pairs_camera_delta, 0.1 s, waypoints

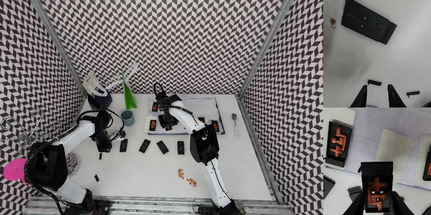R 36 105 945, -2 53 85, 96 -22 15, 38. L -294 221 880, 1 64 77, 44 69 -58, 32. Camera 881, -2 -64 -77

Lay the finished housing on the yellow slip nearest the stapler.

R: position x=+20 y=-17 z=+27 rotation rx=-1.3 ry=-0.7 rz=-1.7 grip=-3 | L: position x=+0 y=+1 z=+0 rotation rx=+0.2 ry=+0.3 rz=+0.5
